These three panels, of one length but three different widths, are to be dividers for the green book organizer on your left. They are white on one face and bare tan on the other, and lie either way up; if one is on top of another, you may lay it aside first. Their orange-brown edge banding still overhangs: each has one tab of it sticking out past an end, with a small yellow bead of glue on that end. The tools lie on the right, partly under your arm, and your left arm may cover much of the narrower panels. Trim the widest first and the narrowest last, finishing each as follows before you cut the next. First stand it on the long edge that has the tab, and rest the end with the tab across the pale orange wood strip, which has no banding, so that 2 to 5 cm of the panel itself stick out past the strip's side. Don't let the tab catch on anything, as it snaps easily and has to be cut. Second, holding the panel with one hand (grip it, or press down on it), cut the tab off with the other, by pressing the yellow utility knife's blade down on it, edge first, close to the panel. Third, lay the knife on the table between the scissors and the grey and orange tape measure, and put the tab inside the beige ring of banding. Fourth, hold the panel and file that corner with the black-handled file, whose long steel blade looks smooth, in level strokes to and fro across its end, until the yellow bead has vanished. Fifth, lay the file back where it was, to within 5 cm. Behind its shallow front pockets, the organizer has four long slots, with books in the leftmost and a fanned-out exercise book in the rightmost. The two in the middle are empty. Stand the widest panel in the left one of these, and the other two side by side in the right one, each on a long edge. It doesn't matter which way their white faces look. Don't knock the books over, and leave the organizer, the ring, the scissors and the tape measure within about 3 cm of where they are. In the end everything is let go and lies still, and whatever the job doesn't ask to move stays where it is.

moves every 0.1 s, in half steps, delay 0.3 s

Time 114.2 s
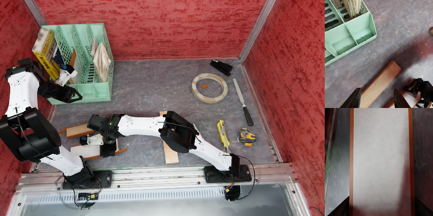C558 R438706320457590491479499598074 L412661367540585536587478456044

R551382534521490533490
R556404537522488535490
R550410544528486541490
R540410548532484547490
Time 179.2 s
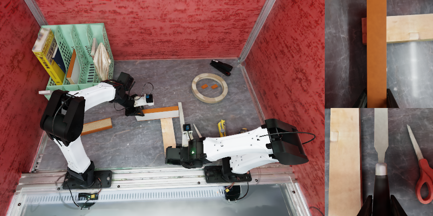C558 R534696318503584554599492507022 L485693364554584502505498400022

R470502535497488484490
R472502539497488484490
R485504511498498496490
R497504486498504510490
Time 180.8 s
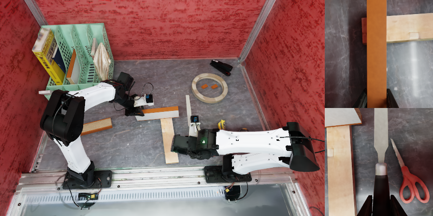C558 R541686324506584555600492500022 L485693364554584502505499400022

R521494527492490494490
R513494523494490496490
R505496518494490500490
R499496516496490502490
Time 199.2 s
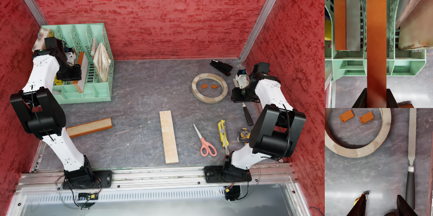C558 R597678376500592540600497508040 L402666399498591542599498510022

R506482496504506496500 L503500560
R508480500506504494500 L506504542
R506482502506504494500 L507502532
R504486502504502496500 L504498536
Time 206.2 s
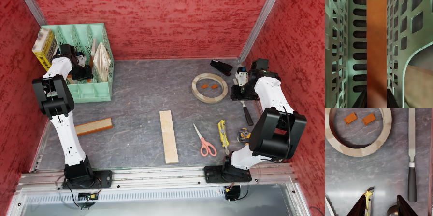C558 R596675375501592538600497504040 L404693422514589543598480510027

L494496508
L494496506
L490474508
L486452507
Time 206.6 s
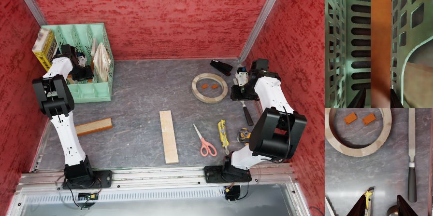C558 R596675375501592538600497504040 L404693422514590542598480510031

L482430505
L482426499
L491434468
L495442440494500500500
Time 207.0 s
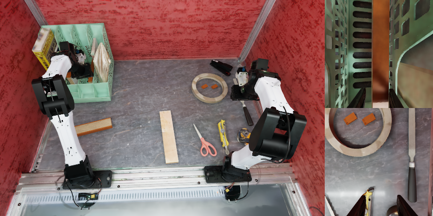C558 R596675375501592538600497504040 L404687423514589544598480509031

L498468410492500500500
L498476400
L498484404
L495490442
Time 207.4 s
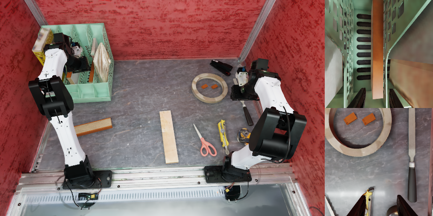C558 R596675375501592538600497504040 L404676420513589544598481509031

L494494450508500502500
L494496444508502502500
L497500424
L496490446508502502500
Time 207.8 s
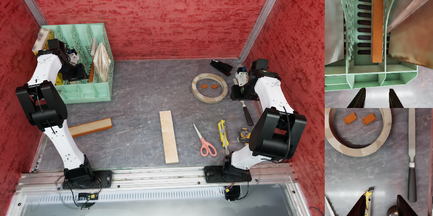C558 R596675375501592538600497504040 L405674404513590541598481510031

L498490448510506502540
L502498444508510504540
L503508438502510504524
L505510442502520508500
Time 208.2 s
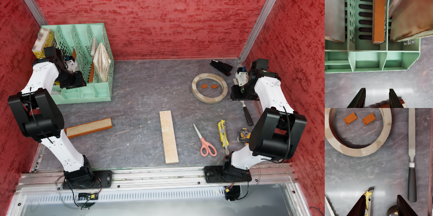C558 R596675375501592538600497504040 L406673392513591541598482510040

L506514446499528512500
L508528446495538516500
L508532450493544520500
L508536452491550524500
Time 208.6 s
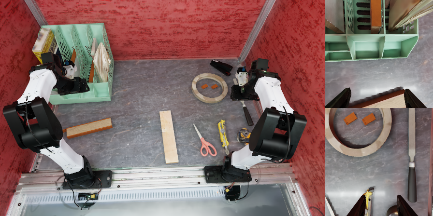C558 R596675375501592538600497504040 L407673383513591540599484504073

L508538452489552526500
L508538450487554525500
L512536450487556523500
L512536448485556523500
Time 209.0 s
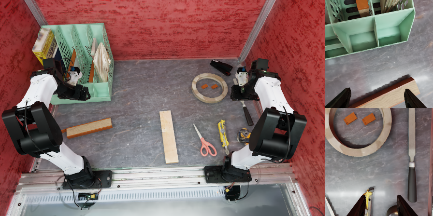C558 R596675375501592538600497504040 L409677376513593535599492485073

L510536448485556521500
L510536448485556521500
L510538446485556519500
L512538446485558519500
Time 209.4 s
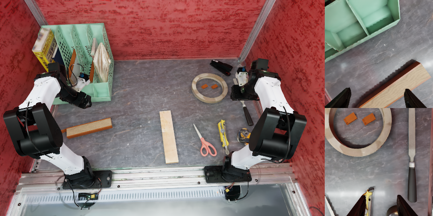C558 R596675375501592538600497504040 L412681371511596527592501460073

L510536446485558517500
L510536448483558517500
L510536448483556515500
L506528458485542511500
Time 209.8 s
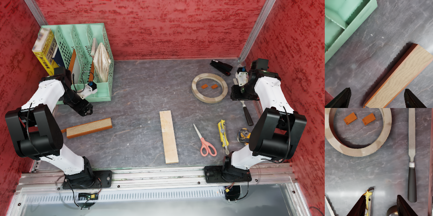C558 R596675375501592538600497504040 L415685364508598518577505437073

L506526458488538509500
L504522462488536509500
L508524460488536509500
L505520468488526507500
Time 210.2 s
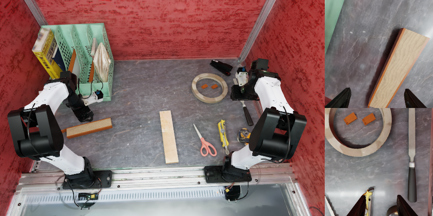C558 R596675375501592538600497504040 L417689359506599511559506420073

L503520468490522506500
L501520468490520506500
L504522464488522505500
L505520466488524505500
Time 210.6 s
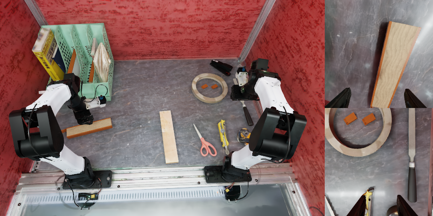C558 R596675375501592538600497504040 L419691357503600507546505411073

L505520468488524505500
L503516472490518504500
L501514474492512502500
L499512478494506502500
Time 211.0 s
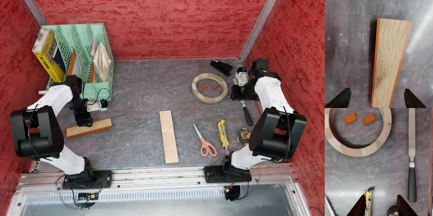C558 R596675375501592538600497504040 L419693354501600504537504407073

L499512480494504502500
L499510482494502500500
L499510482494502500500
L501508484
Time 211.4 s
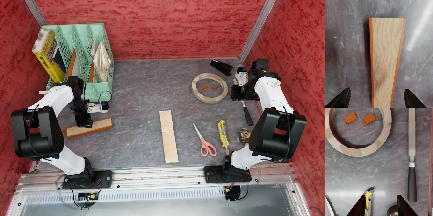C558 R596675375501592538600497504040 L420693353500600503532503405073

L500506490
L498502496
hold
hold
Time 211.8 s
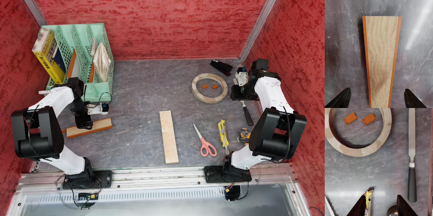C558 R596675375501592538600497504040 L420695351500600501531501405073

L502522498
L502540498
L502542498
L500540506
L497540512
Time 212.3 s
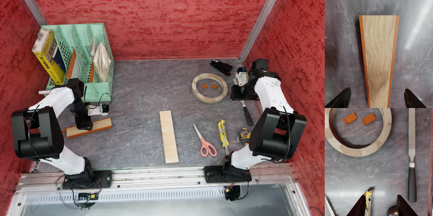C558 R596675375501592538600497504040 L420696350500600500530500405073

L500542508
L500538506
L500532506498500500500
L500524508
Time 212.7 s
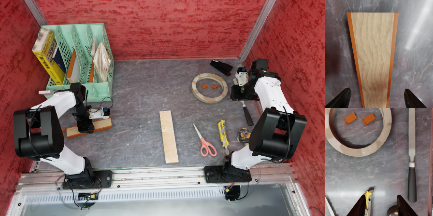C558 R596675375501592538600497504040 L420701349500600501530501405073

L500524504
L500526502
L500528500
L500526500
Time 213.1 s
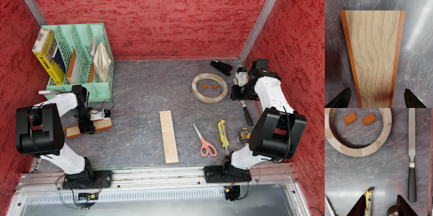C558 R596675375501592538600497504040 L420704350500600501530501405073

L500520502
L500516502
L500514500
L500514498
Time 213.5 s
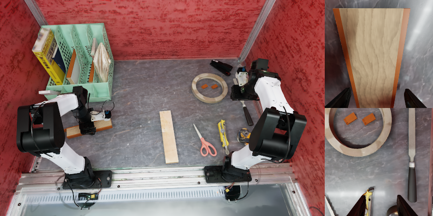C558 R596675375501592538600497504040 L420707350500600501530501405073

L500514498
L500512498
L500510498
L500504500
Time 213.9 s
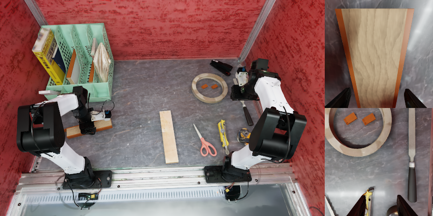C558 R596675375501592538600497504040 L420707350500600501530501405073

hold
hold
hold
L500500500500498500460
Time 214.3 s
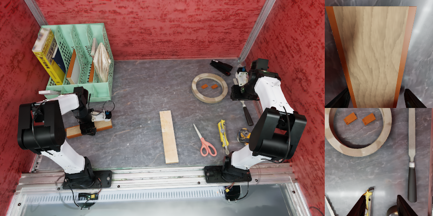C558 R596675375501592538600497504040 L420708350500600500530500405073

L500500500500498500460
L500500500500498500460
L500500500500500500460
L500500500500500500460
L500500500500500500460
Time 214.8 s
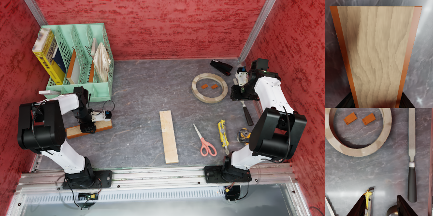C558 R596675375501592538600497504040 L420709350500600500530500405052

L502470500
L502440500
L502410502
L500418508
L512420507504488500490
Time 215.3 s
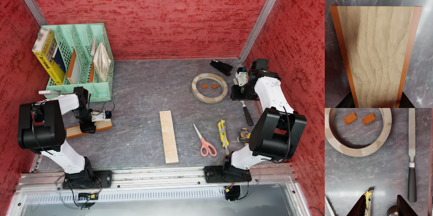C558 R596675375501592538600497504040 L420708350500600499530499405052

L524430499500476500490
L538436502498462500490
L544438508502452500490
L546444510502444500490
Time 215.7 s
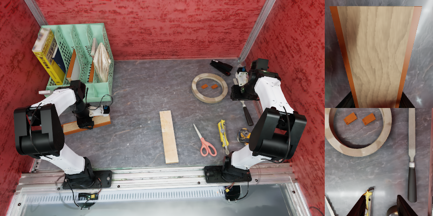C558 R596675375501592538600497504040 L420698351500600500532500405052

L546448508502440498490
L546450510502438498490
L548454512502436496490
L550458512500436494490
